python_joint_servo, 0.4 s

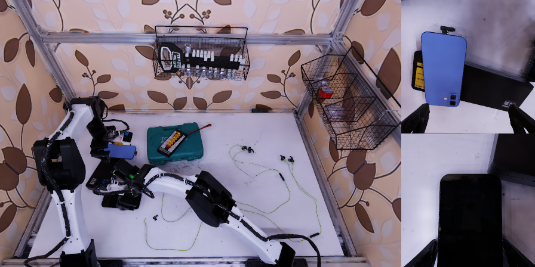R joints 62 148 123 -36 -12 -22, 255 246 15, 4 51 -86, 100 -6 1, 71. L joints 4 126 114 -79 5 91, 425 320 108, -2 -7 -100, -100 -4 2, 92. Camera -145 -45 895, 64 -1 -77, -1 -100 1
right.servo_j([1.076, 2.591, 2.142, -0.631, -0.205, -0.379])
right.gripper.move(0.071)
left.servo_j([0.066, 2.207, 1.987, -1.383, 0.082, 1.597])
left.gripper.move(0.092)

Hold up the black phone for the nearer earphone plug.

right.servo_j([1.076, 2.590, 2.147, -0.655, -0.208, -0.378])
right.gripper.move(0.050)
left.gripper.move(0.093)
